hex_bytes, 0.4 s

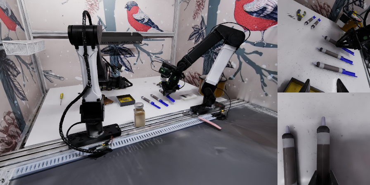R 175 355 874, -21 85 49, 94 4 34, 18. L -61 280 830, 82 32 48, 58 -37 -73, 40. Camera 390, 0 37 93, 100 0 0

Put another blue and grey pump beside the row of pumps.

8C072B7799BE83B5DEFFF80080080080080080092A
